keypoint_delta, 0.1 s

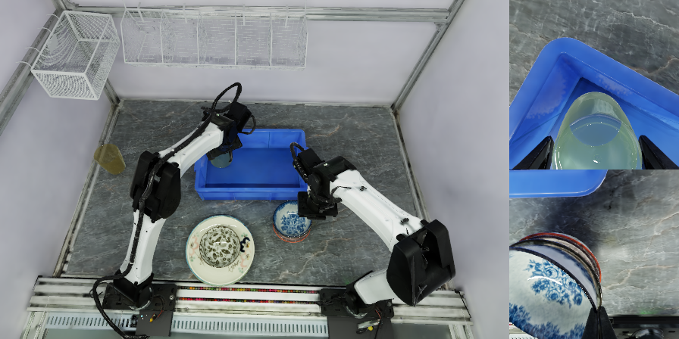R 170 809 317, 0 100 -2, 100 0 -4, 3. L -114 846 580, -22 89 40, 88 0 48, 75. Camera 930, 1 86 50, 100 -1 0

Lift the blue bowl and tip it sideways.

R491460499506501495497501496 L498492498506502498498501495
